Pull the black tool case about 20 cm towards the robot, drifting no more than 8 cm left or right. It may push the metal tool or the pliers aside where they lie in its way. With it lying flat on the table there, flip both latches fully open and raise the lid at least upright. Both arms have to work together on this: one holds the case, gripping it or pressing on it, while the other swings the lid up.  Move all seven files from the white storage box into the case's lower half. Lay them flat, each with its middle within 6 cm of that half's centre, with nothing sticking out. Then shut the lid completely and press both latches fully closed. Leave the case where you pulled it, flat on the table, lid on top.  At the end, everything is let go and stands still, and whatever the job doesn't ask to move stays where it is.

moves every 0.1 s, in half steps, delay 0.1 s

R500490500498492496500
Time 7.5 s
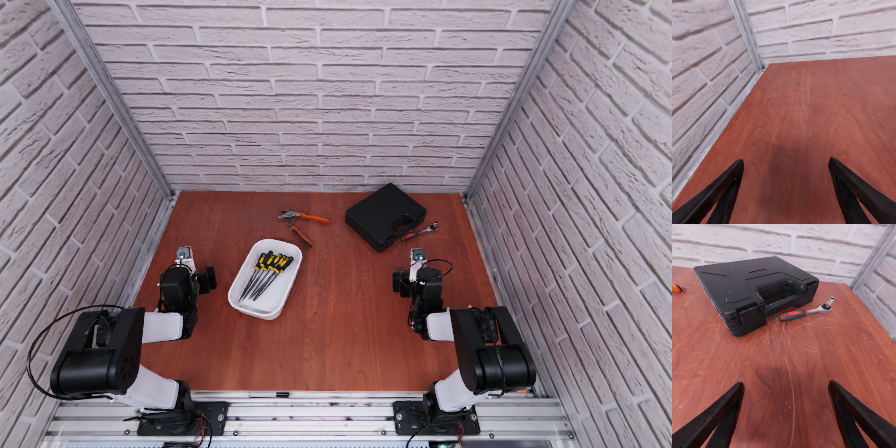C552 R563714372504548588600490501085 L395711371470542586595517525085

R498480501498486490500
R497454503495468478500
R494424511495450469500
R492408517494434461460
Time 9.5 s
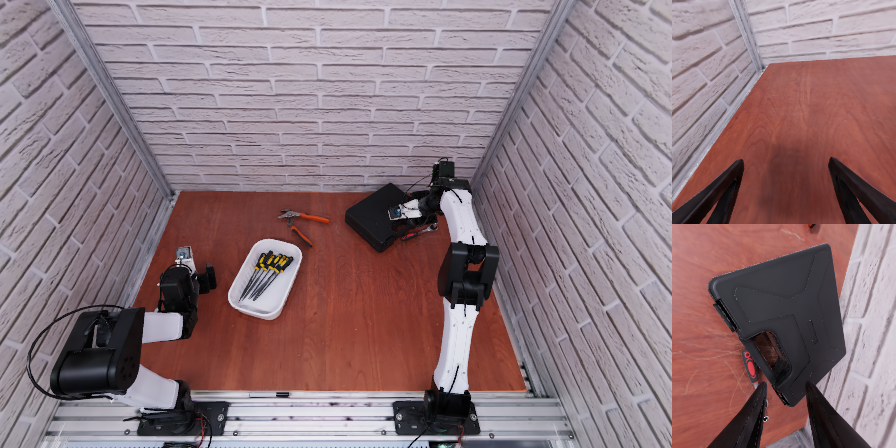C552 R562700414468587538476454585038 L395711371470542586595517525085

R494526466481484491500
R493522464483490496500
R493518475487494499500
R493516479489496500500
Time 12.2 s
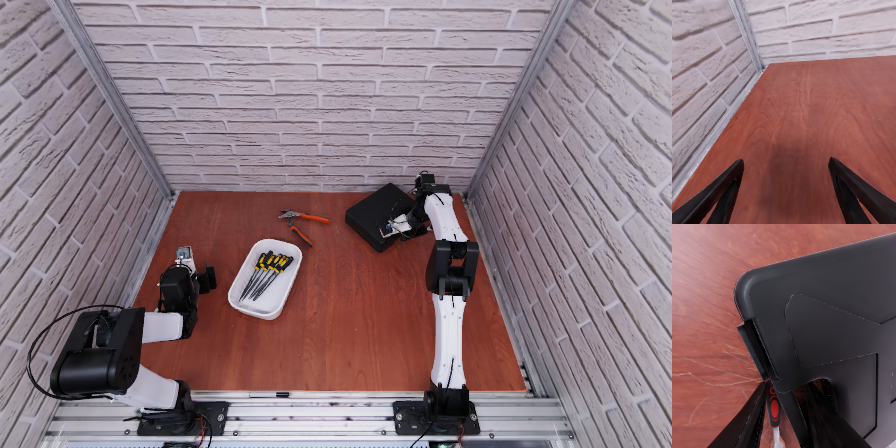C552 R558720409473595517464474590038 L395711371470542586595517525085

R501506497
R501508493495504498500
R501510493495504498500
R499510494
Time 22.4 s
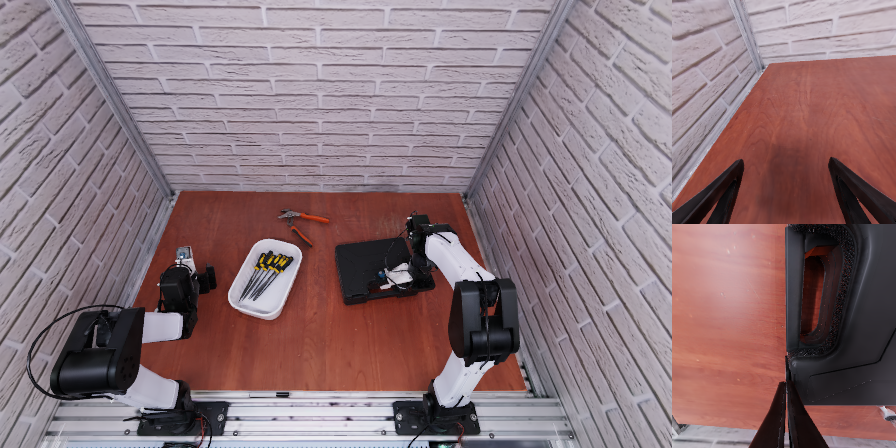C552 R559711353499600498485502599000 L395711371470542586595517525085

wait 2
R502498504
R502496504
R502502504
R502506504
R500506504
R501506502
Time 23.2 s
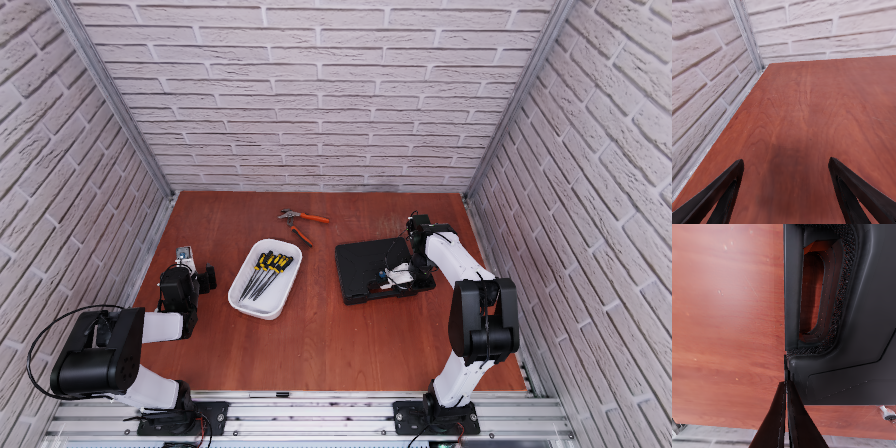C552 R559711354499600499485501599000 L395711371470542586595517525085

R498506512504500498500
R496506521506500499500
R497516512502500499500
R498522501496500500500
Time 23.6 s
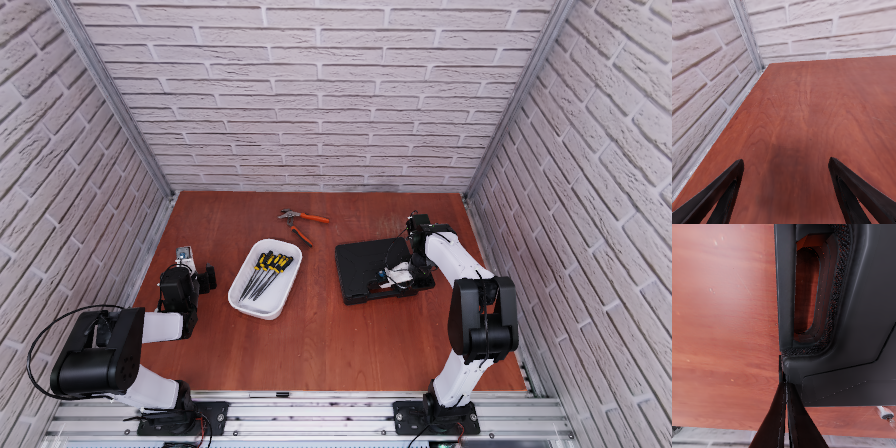C552 R559712355500600500485500599000 L395711371470542586595517525085

R498530494493500499500
R499540487489500500500
R497538488489500500500
R499538487489500500500
R499538477484500498500
R500538465480500498500
R502540440468500496500
R507540414457500497500
R507540405452500495500
R509540394447500494500
R509540396449500494500
R508540397450500495500
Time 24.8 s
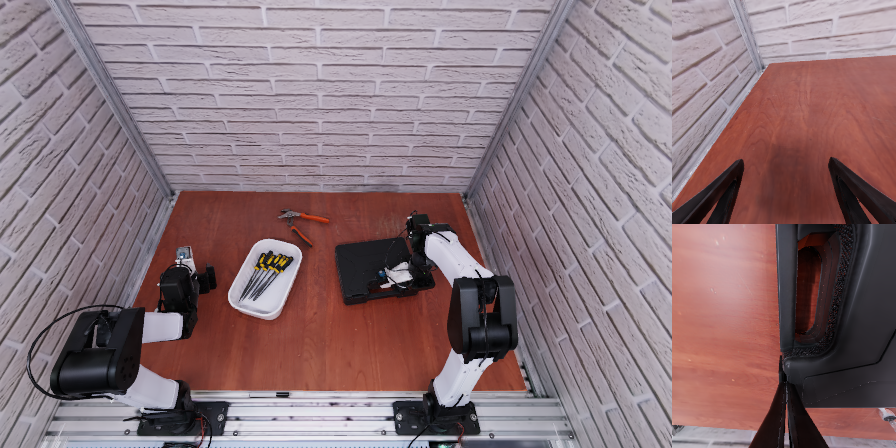C552 R559712354500600498485502599000 L395711371470542586595517525085

R507530410462500497500
R504514435478500499500
R501476473507500501500
R499446503530500504500
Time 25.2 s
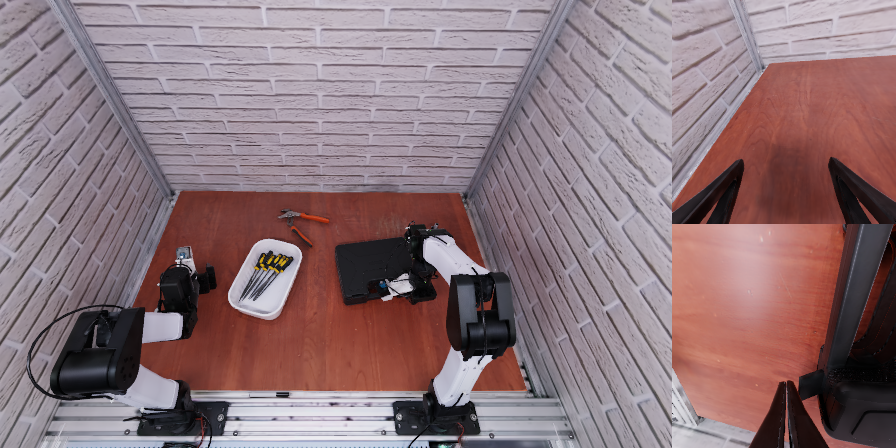C552 R560716345502599484485517597000 L395711371470542586595517525085

R498444520532500504500
R495458535526500504500
R491486541512500503500
R490498548507500501500
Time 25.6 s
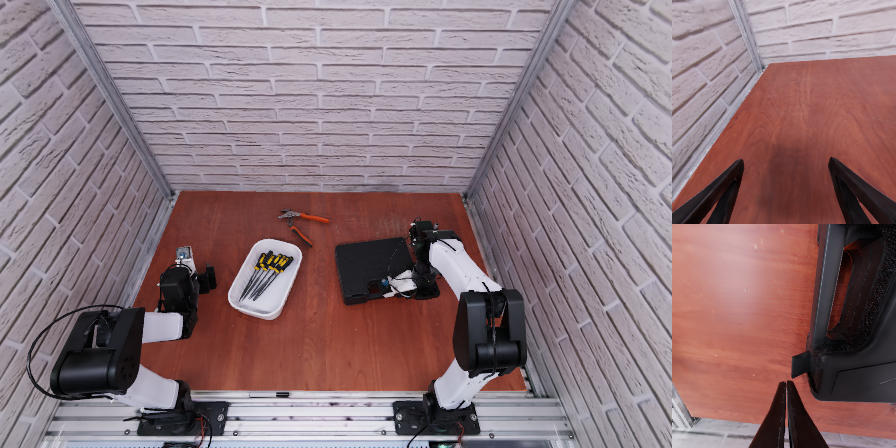C552 R560710347501600496485504599000 L395711371470542586595517525085

R491500534
R493498518
R496494506
R495492504
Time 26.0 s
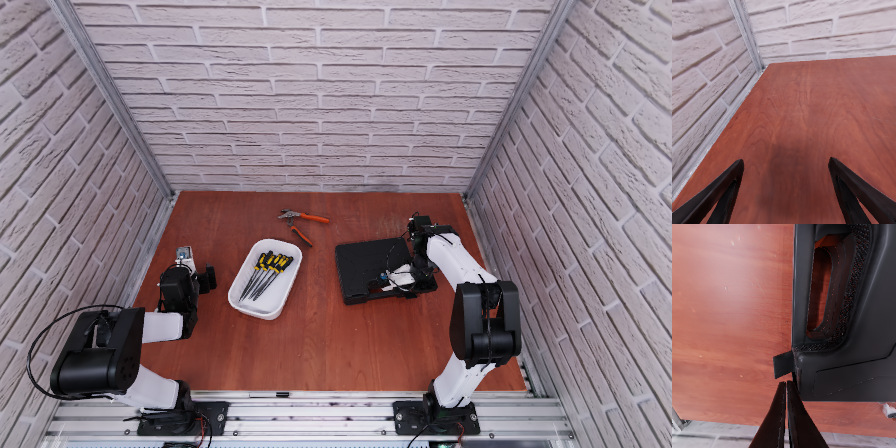C552 R560711352501600498485502599000 L395711371470542586595517525085

R495492504
R497494503
R498496501
R497496499
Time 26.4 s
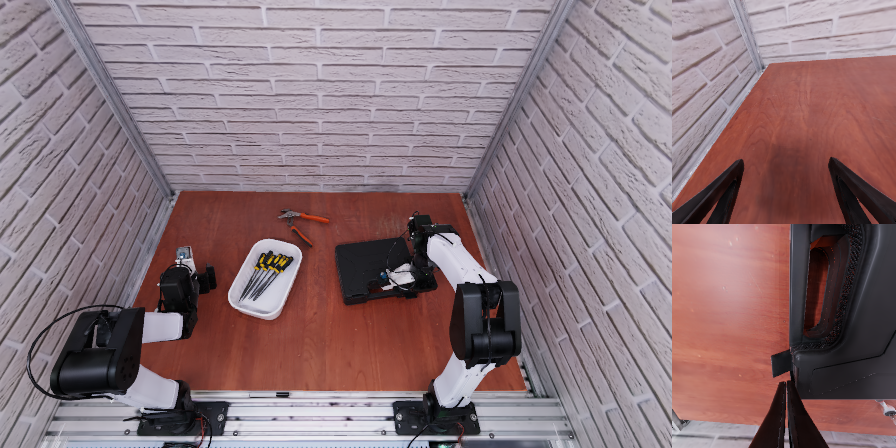C552 R560710352501600499485502599000 L395711371470542586595517525085

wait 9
R500504496
R500512491
R500522491
R500534489
R502540490
R500540491
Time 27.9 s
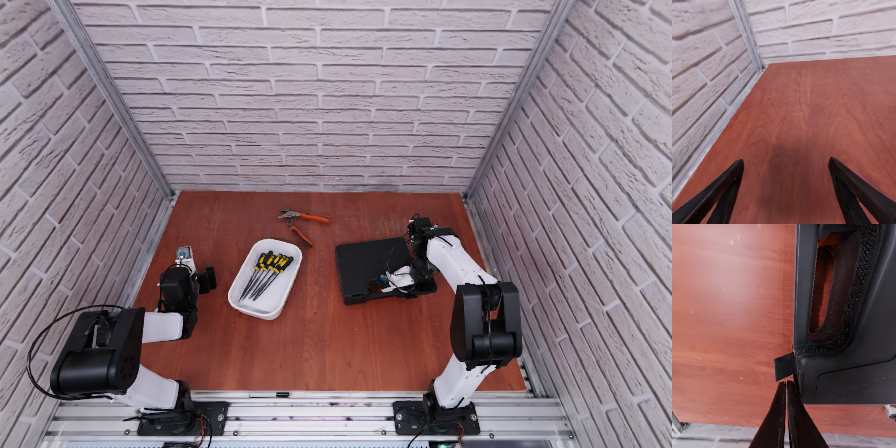C552 R560712351501600498485502599000 L395711371470542586595517525085

R500538491501498502514
R500536491501498502508
R501534493501498502509
R502534490
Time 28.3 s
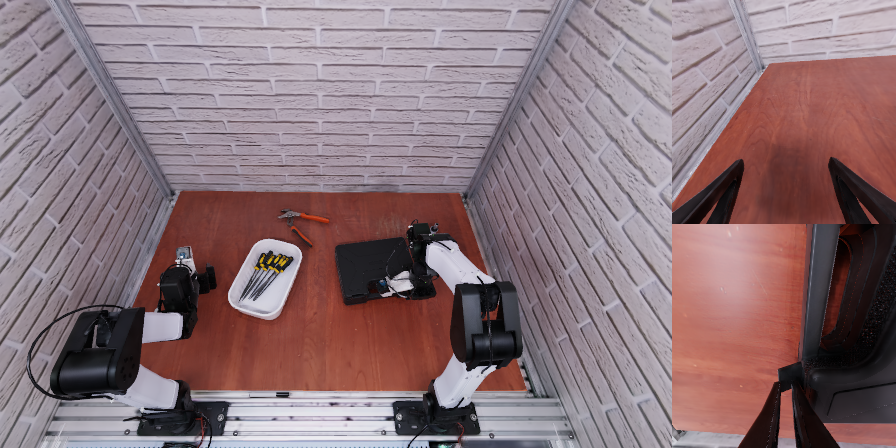C552 R560716349501600498485502599009 L395711371470542586595517525085

R500530496
R501524497
R501516497
R501516497
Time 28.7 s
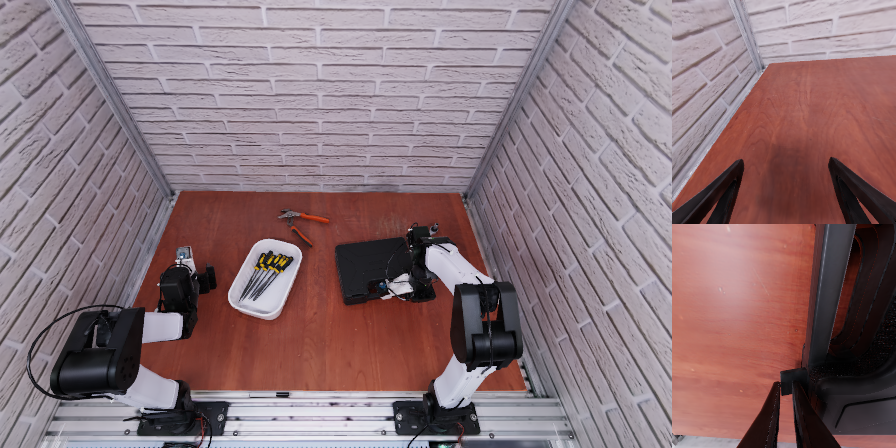C552 R560718349501600498485502599011 L395711371470542586595517525085

R501516497
R502516499
R502514499
R501510497
R498510496
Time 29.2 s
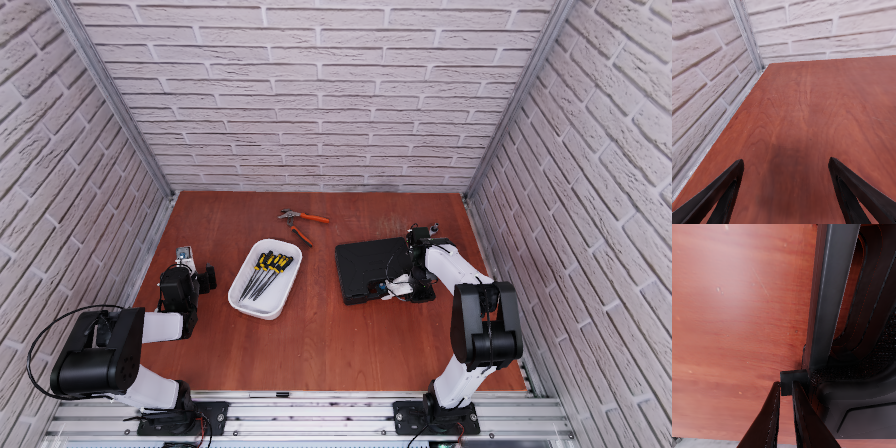C552 R560718349501600499485501599011 L395711371470542586595517525085

R499502498
R500494500500500500500
R499476503
R499460503
R498432501
R498412501
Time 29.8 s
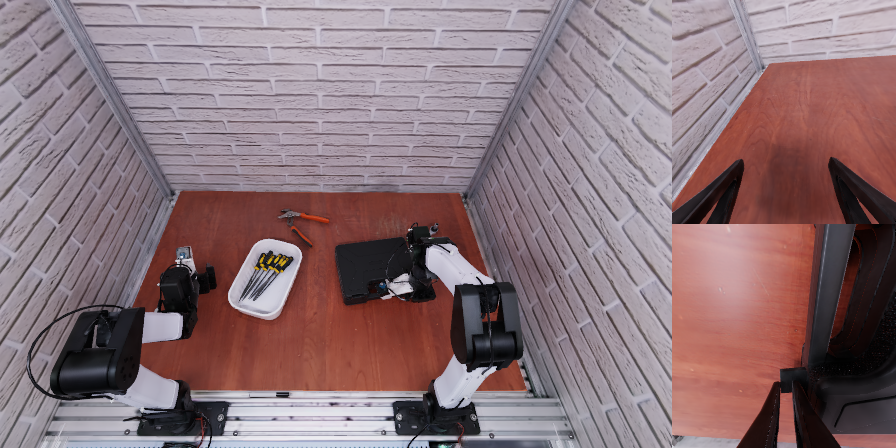C552 R560717349501600499485501599011 L395711371470542586595517525085

R473424494
R450450485
R399480474491500500500
R367492475491504500500
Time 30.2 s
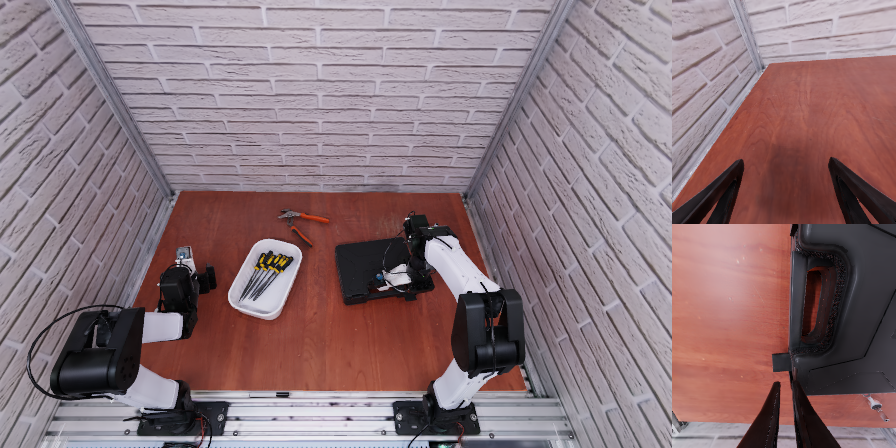C552 R554707351500600502482498598011 L395711371470542586595517525085

R349494483493508499496
R348502487493512499500
R382510490493516499500
R414512492494516496500
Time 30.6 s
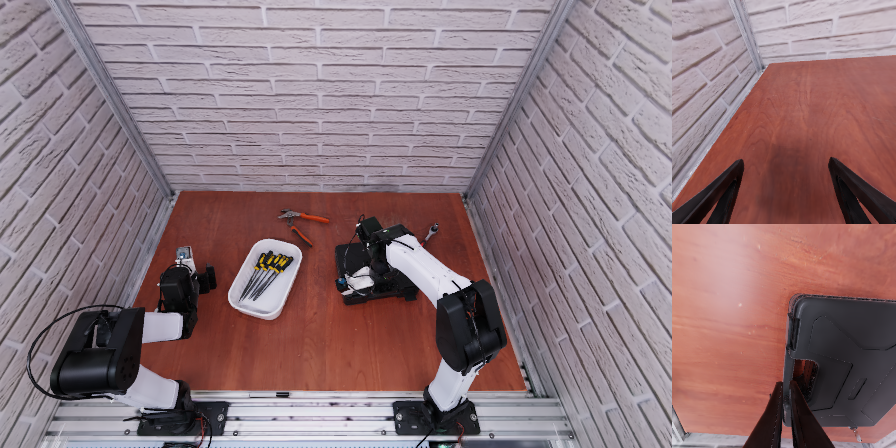C552 R529706348499600501477498597005 L395711371470542586595517525085

R456520495494516496495
R482528499497514497495
R498524501497510497500
R500520500497506497500
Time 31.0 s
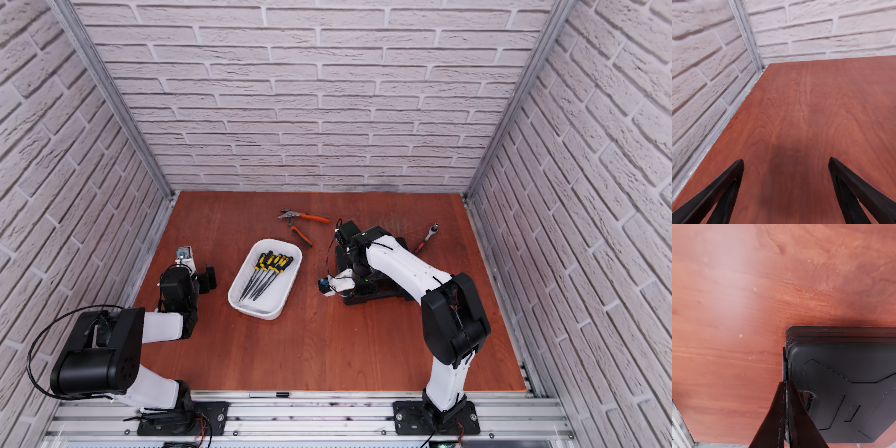C552 R521708347499600500482500598000 L395711371470542586595517525085

R500514500497504497500
R499514498497504497500
R501514497496504495500
R501514497496504495500
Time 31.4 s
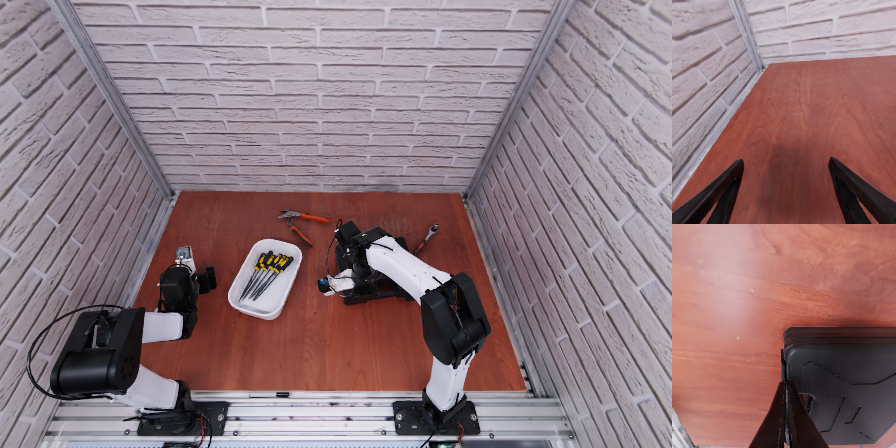C552 R521709348499600501483499599000 L395711371470542586595517525085

R503512497496502495500
R501506497
hold
hold
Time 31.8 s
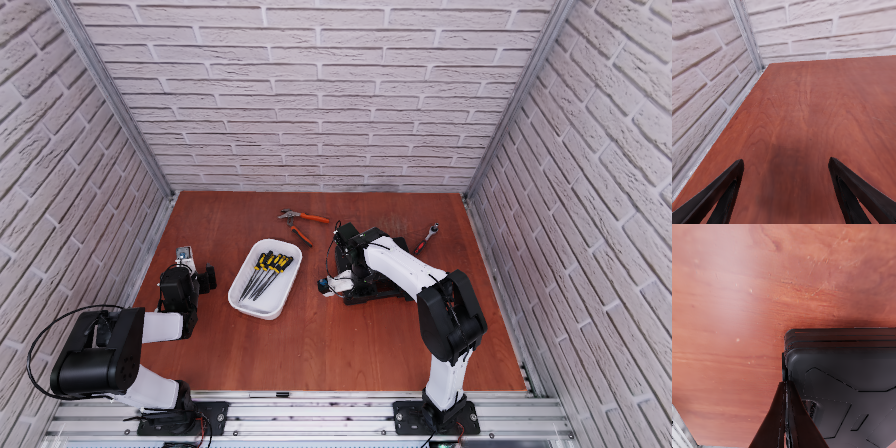C552 R520711347500600499484501599000 L395711371470542586595517525085

hold
hold
hold
hold
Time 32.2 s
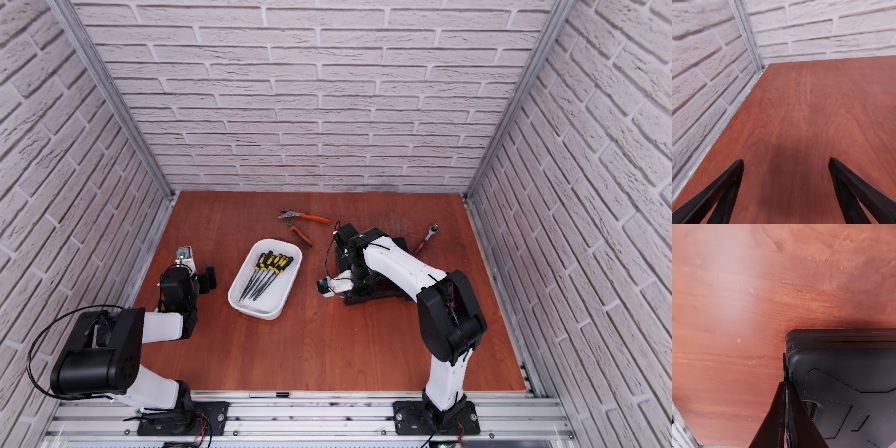C552 R520711347500600499484501599000 L395711371470542586595517525085

hold
hold
hold
hold
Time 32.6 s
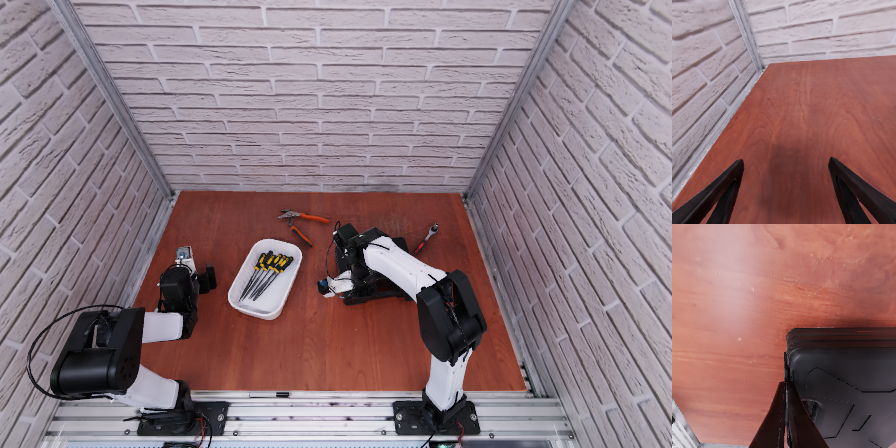C552 R521711347501600499484502599000 L395711371470542586595517525085

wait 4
R498500501
R494500501
R494506501
R496512500
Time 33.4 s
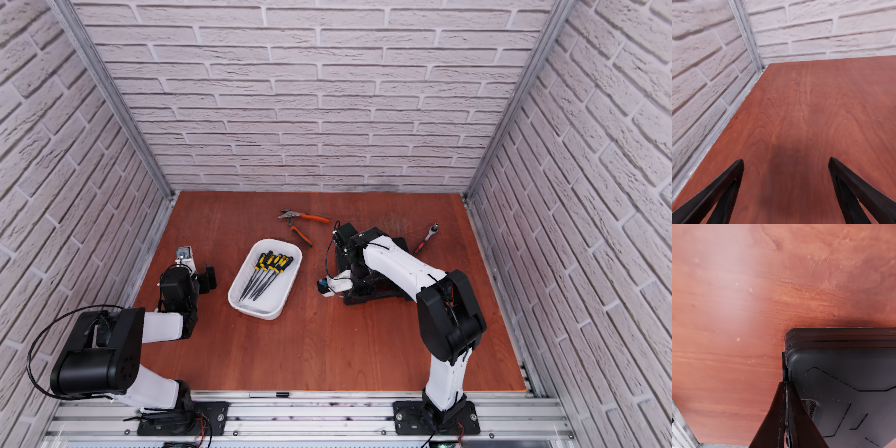C552 R520711347501600499484501599000 L395711371470542586595517525085

R500512500
R501510502
R498510512503502503500
R496512521508502503500
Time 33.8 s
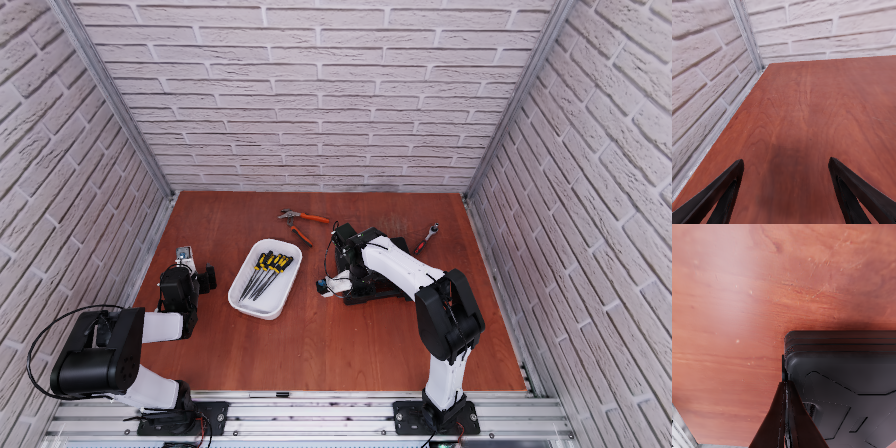C552 R520711348501600499484501599000 L395711371470542586595517525085

R500522515503502501500
R506530504497502497500
R509538496493502494500
R513546490491502493500
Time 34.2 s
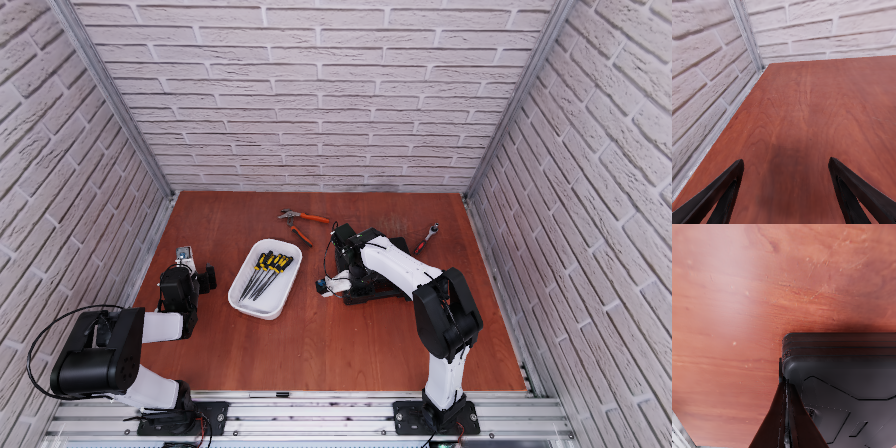C552 R520712348501600499484501599000 L395711371470542586595517525085

R512544493491502493500
R512544493491502495500
R514544483488502492500
R519544472483502492500
R526544449473500488500
R534546427463500485500
R537546419458500483500
R539546409455500482500
R539546409455500482500
R540546411455500482500
R535534420465500485500
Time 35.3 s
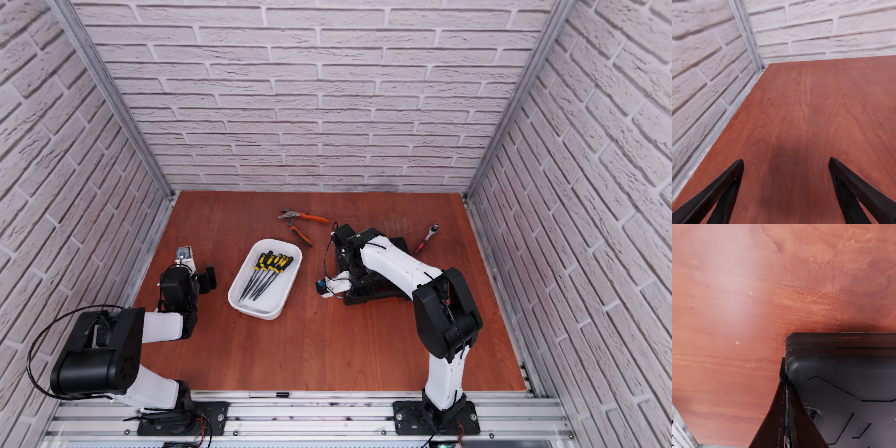C552 R520712347502600496484504599000 L395711371470542586595517525085

R528522433478500490500
R513492460499502498500
R496458486521502508500
R488448514527504512500
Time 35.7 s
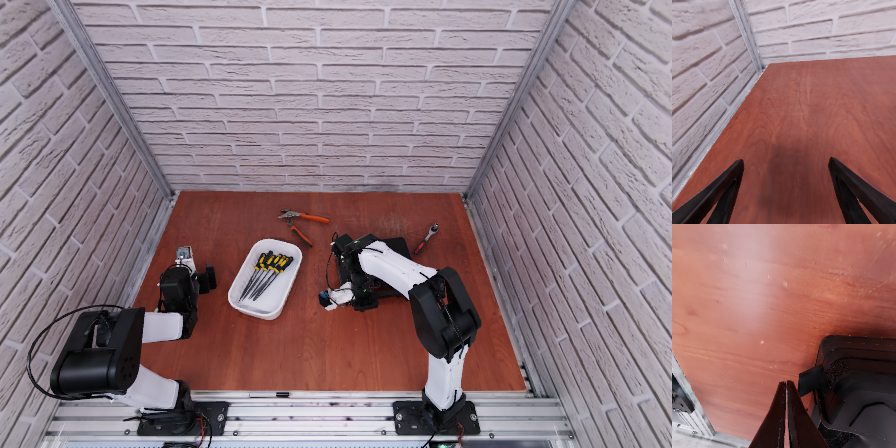C552 R523715339507599487484514598000 L395711371470542586595517525085

R488454532525504513500
R492482543515504509500
R493496549509502505500
R495502539506502504500
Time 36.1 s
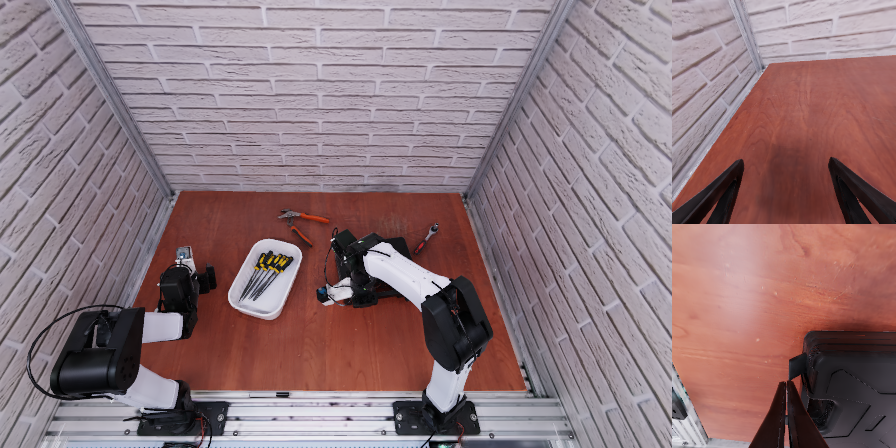C552 R520709342501600497483503599000 L395711371470542586595517525085

R500504526
R503502512
R502500510
R502500510
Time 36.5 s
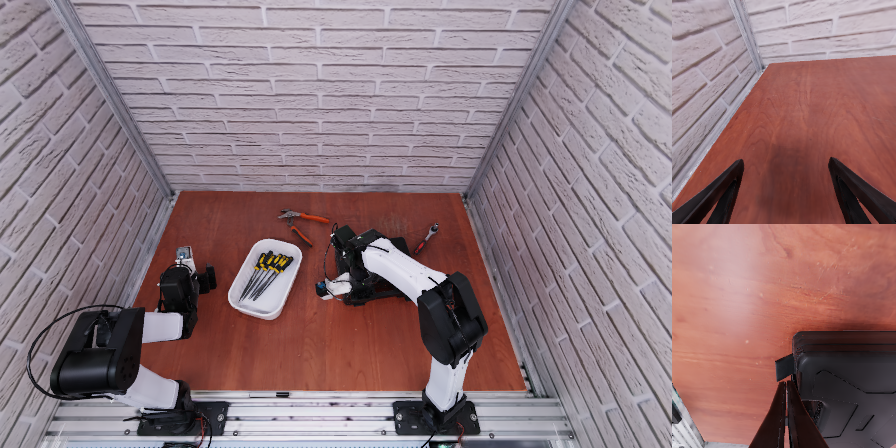C552 R520710345501600498485502599000 L395711371470542586595517525085

R502498510
R501500508
R501500506
hold
hold
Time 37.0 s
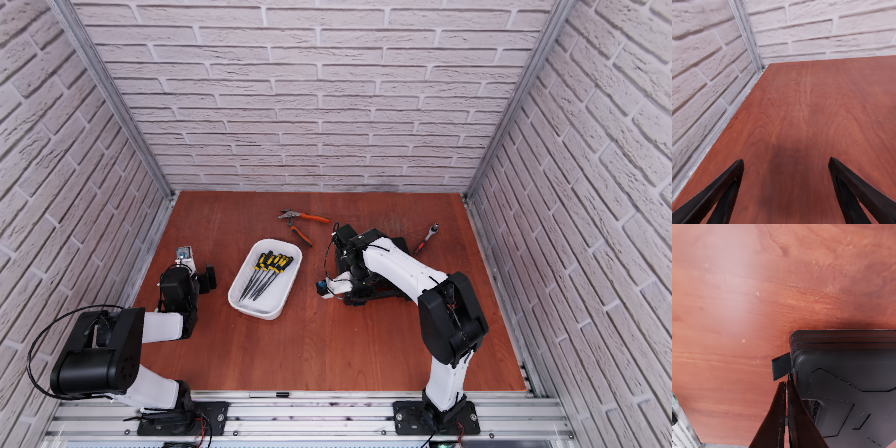C552 R520710346500600499484501599000 L395711371470542586595517525085

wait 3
R502506495
R504514489499502498500
R503522488
R506532484
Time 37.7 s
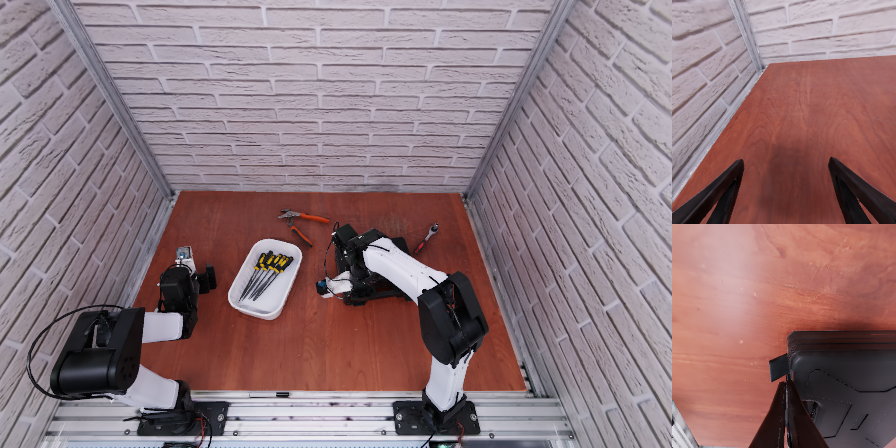C552 R520711346500600499484501599000 L395711371470542586595517525085

R504532485
R504534485
R503532486500502500514
R504530483500502500508
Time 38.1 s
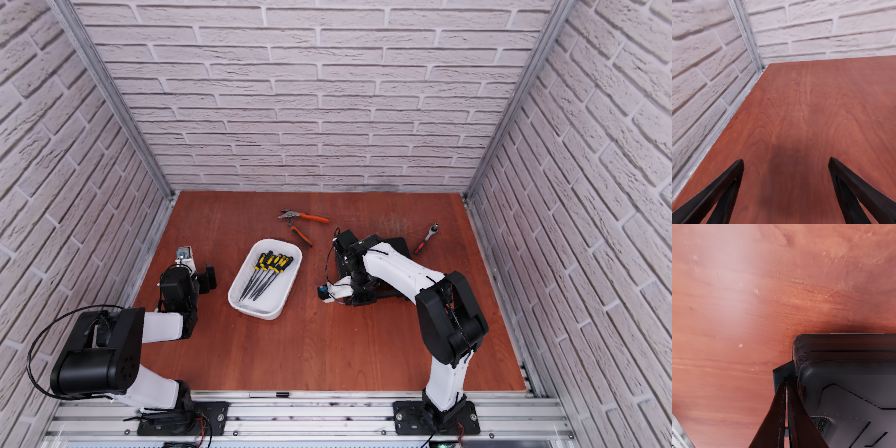C552 R521715345500600499484501599001 L395711371470542586595517525085

R504528479497502499509
R505526472
R504518474
R505514476
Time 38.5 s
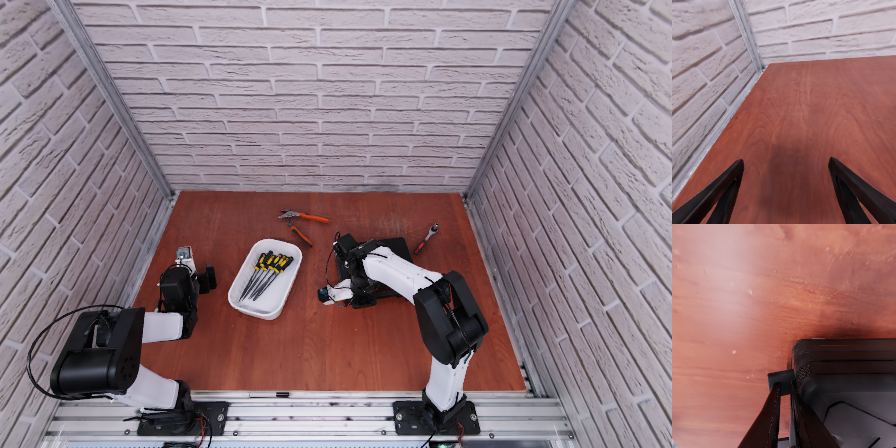C552 R520718345500600501484499599010 L395711371470542586595517525085

R505512476495504498500
R505512476495504498500
R505512476495504498500
R506512478495504498500
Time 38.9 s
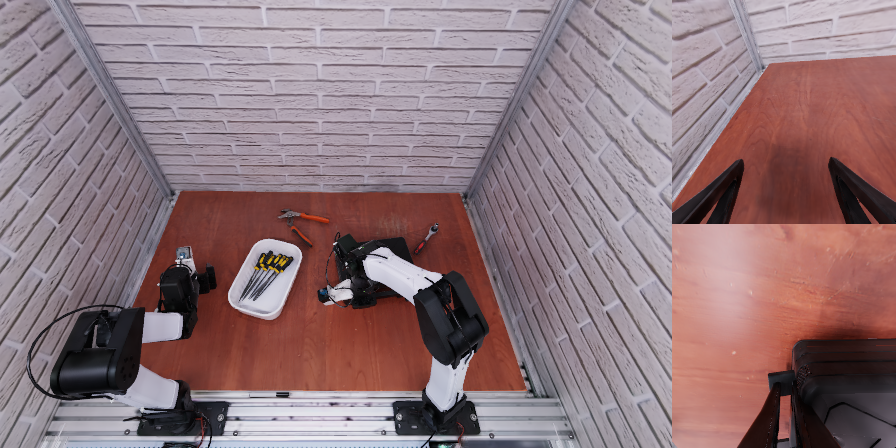C552 R520718345500600501484499599011 L395711371470542586595517525085

R505512476495504498500
R505512476495504498500
R504508483 L503488492498502496500
R502502488497502499500 L508478483497502493500
R499498494 L514456468496504486500
R499494498500500500500 L520442454493506479500
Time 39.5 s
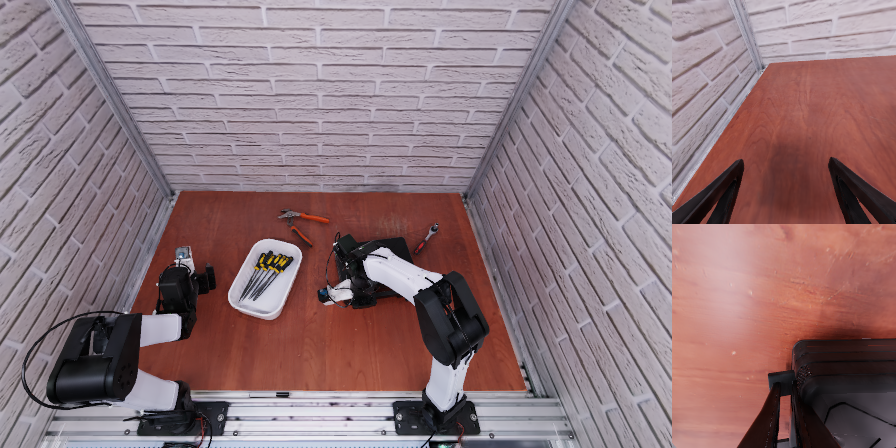C552 R520718345499600502484498599011 L396708369471542586596516525085

R499478498 L534446444488508472493
R498464496 L545458437480508469493
R501446493500500500508 L581478436473512462490
R506434489500500500508 L614494431468514455494
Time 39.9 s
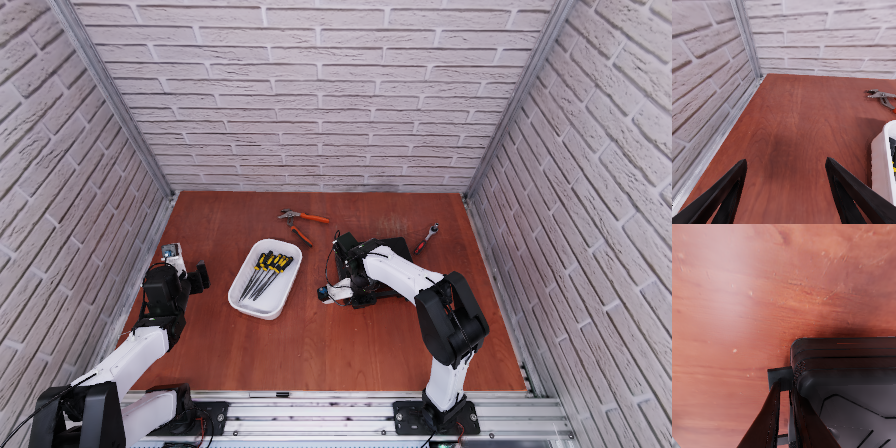C552 R520716345500600501484499599013 L400694363478543588597505522078

R519442489519498509509 L642516434466514452488
R530454489537494519506 L645528437467510453491
R548474486551490528509 L642532441468504455488
R553486497562488532506 L636522446472498455492
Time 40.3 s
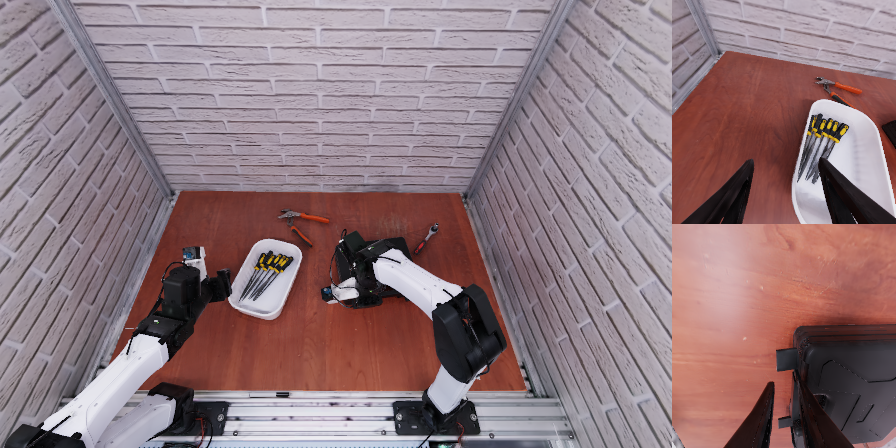C552 R524710342495599509482490598024 L426693354502556583599485507063

R546494511571484537509 L634512453476494456488
R534492522579482542506 L635506459478492455491
R521492532580478544509 L636502463480492454487
R509490542579478542506 L638498466482492453491
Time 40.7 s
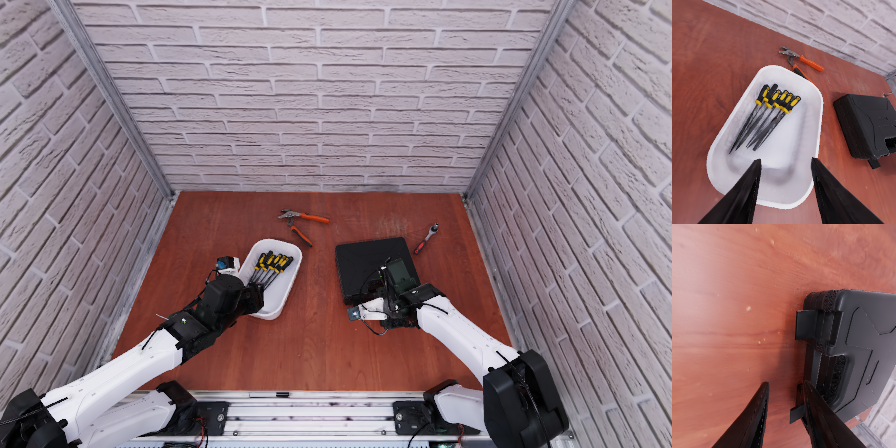C552 R537713338481591537483460590035 L452696346521564574594465503047

R495488548573476538507 L641494469482494453488
R487484549570476535500 L647488473485494450492
R481478547564478531505 L654490483486496447487
R482472545561478530500 L659494490487498445491
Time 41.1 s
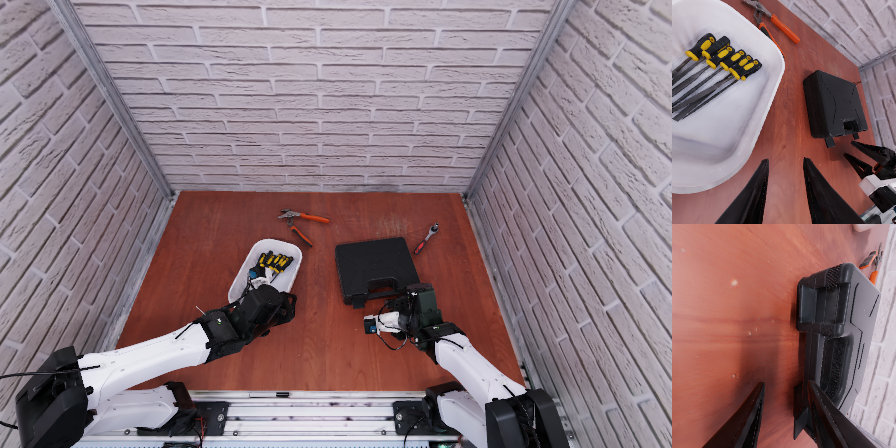C552 R542719341466574558487435575043 L476699338537566565585448505032

R480470539555480526500 L659512510485500445487
R482468534549482522500 L663524523486504443491
R479460527540486517500 L652528534487504445487
R481454521532488512500 L642524537490508446492
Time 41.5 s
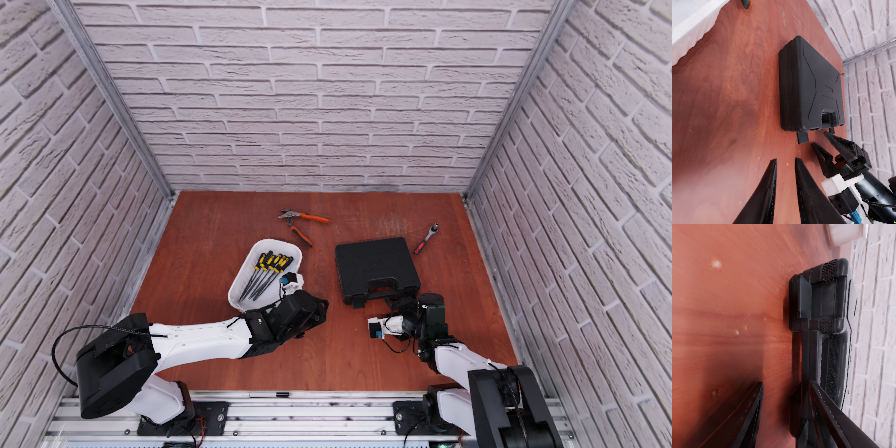C552 R542721344457560567491423563045 L499707339551563559573432510015

R482458514524490509500 L615502529495508452487
R487470506516492506500 L588488523498506460491
R488478503513494505500 L555476516501504471500
R489482500511496504500 L533476512501502482500
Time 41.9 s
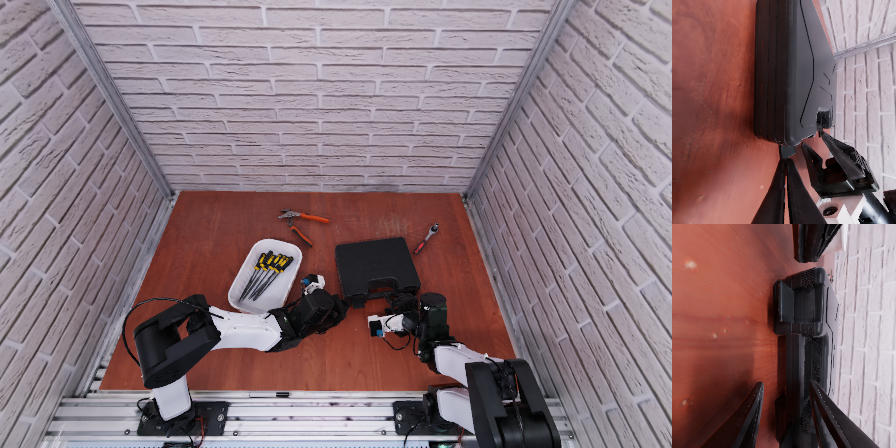C552 R541718346453553571491418556045 L514713343563556554560421512000

R493486499509496505500 L520482506502502488500
R495492498504498505500 L512490503499500494500
R497494499 L510496502
L508498503
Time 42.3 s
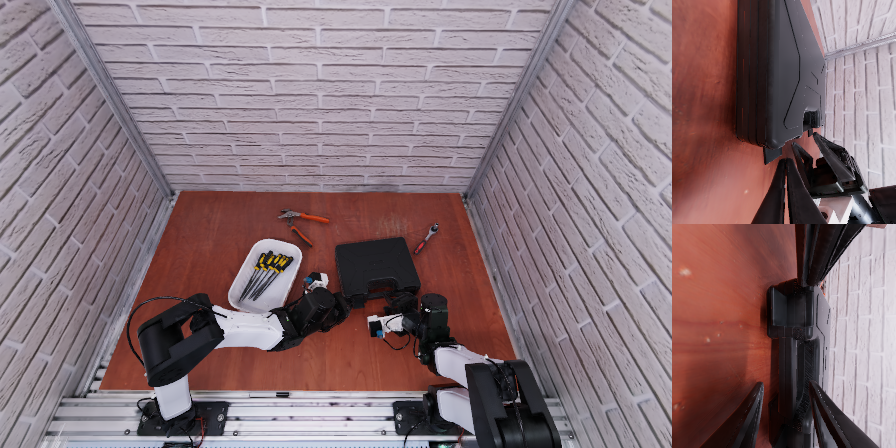C552 R540716347451549572491415552045 L517711343566552554555417511000

L506498504
L503500503
R502504499 L502502499
R502504499
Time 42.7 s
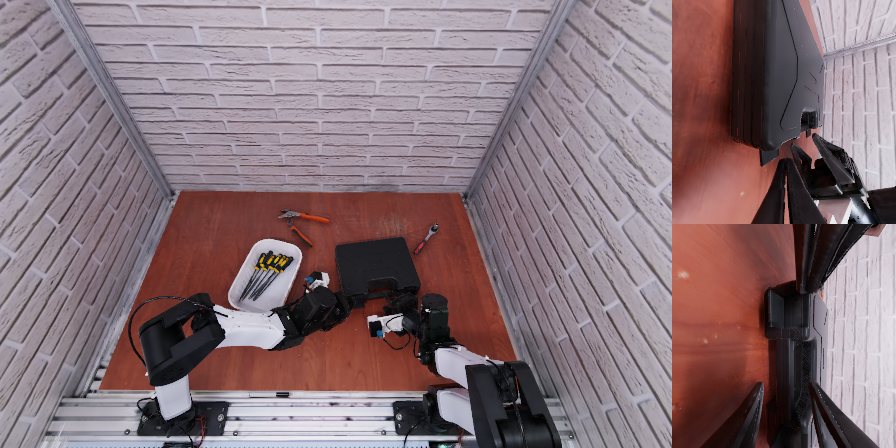C552 R540716347450548572492415552045 L518711344567551554554417512000

hold
hold
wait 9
R496508511 L502510504502502499507
R494514520 L504520505
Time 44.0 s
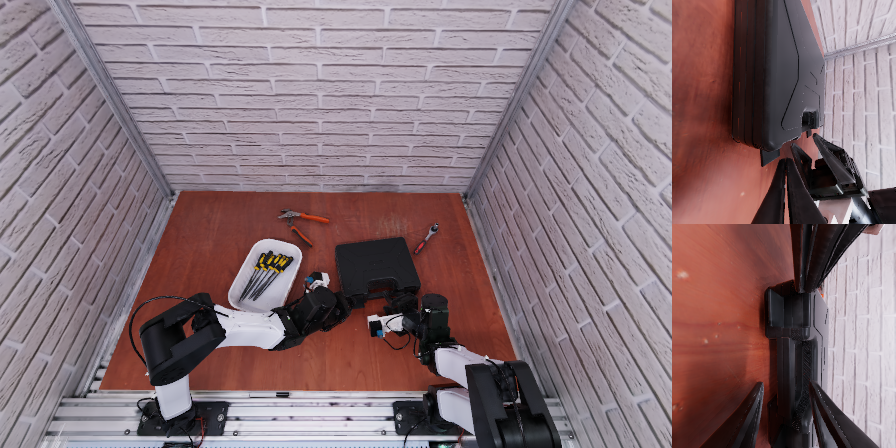C552 R540716347451549572492415553045 L518711344567551554554417512000

R489514535 L506528504
R487500551508502499500 L504530500
R486488558511502500500 L504522498
R486490554508504499500 L502518499
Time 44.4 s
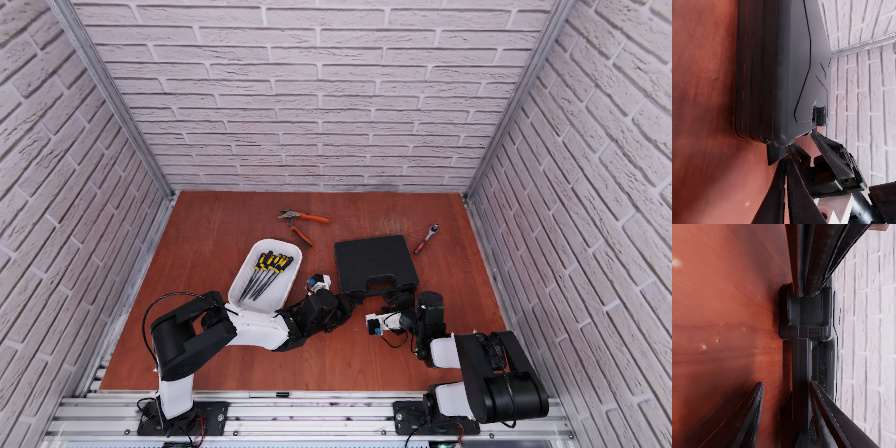C552 R539721349450551570492417555046 L519715344567552554554417512000

R491496539506504498495 L495522493500504504500
R494502527506504498495 L489530490495504509500
R497502514503504497494 L479546481492506517500
R500502509501504497494 L470562476488506523500
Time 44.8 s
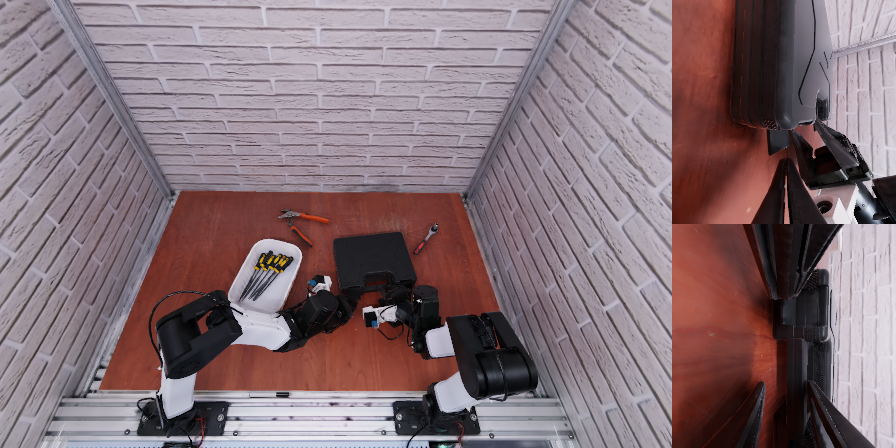C552 R537720354450549572493415553041 L519717344567551554554417512000

R500504504498504496494 L465570474487504525500
R499506503497504497494 L465570474485504526500
R499500503494502496494 L468558477487504521500
R501496502490502498494 L472546480492504517500
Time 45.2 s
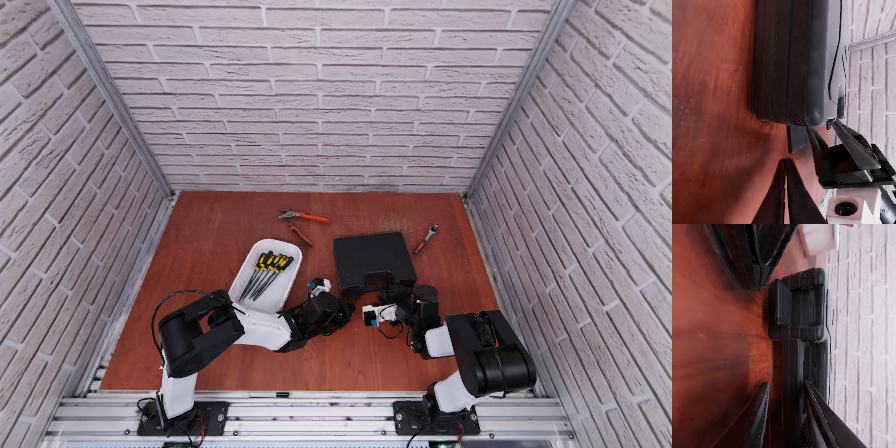C552 R537720355450547573493414551033 L517722343564557551559421514000

R501488502486502497494 L478536484493504514500
R501482502485502496494 L478534485494504511500
R501474502485502496494 L478532485494504511500
R500468504485500496494 L479530487496502511500
